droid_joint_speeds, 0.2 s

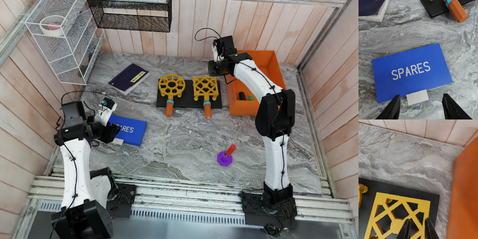R joints 24 129 118 -40 5 6, 547 -86 151, 61 17 -78, 26 -96 -1, 18. L joints 24 45 38 -52 29 38, 215 309 151, 61 -26 -75, -38 -92 1, 49. Camera -186 33 894, 52 3 -85, 7 -100 1

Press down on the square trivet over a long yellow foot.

[-0.11, 0.53, 0.73, -0.27, -0.15, -0.15, 1.00, -0.02, -0.03, -0.02, 0.02, -0.02, -0.04, 0.45]
